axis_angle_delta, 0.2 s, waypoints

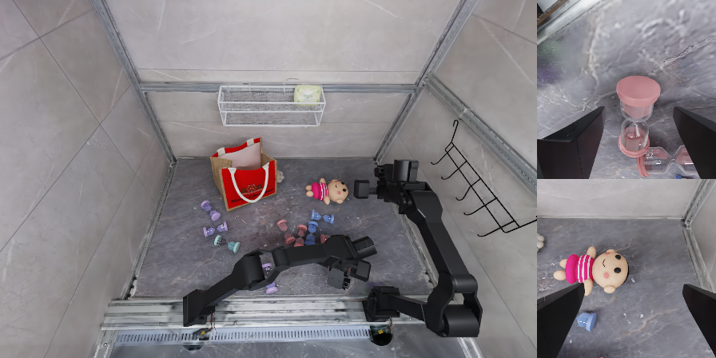R 353 -314 271, 74 -3 -67, -2 -100 1, 86. L 140 -207 58, 13 -30 -95, 43 88 -22, 59. Camera -122 81 885, 63 -2 -77, -1 -100 2

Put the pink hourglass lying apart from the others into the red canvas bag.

right rotation: 0.59 -0.78 0.20 0.1
left position: 0.0 -0.4 -2.0; rotation: -0.45 0.89 -0.10 0.8; gripper: 5.9
